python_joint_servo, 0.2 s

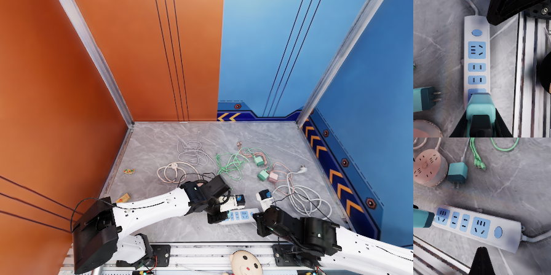R joints 67 39 26 -43 16 49, 121 -138 92, 47 39 -80, 30 -92 -27, 0. L joints -59 85 55 -35 16 21, 132 -13 99, -3 -50 -87, -99 -8 8, 25. Camera -57 57 793, 65 0 -76, 0 -100 0
right.servo_j([1.176, 0.687, 0.451, -0.749, 0.280, 0.854])
right.gripper.move(0.000)
left.servo_j([-1.035, 1.486, 0.963, -0.603, 0.287, 0.370])
left.gripper.move(0.025)

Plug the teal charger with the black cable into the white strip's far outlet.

right.servo_j([1.176, 0.687, 0.451, -0.747, 0.280, 0.854])
left.servo_j([-1.032, 1.499, 0.953, -0.549, 0.229, 0.372])
left.gripper.move(0.000)
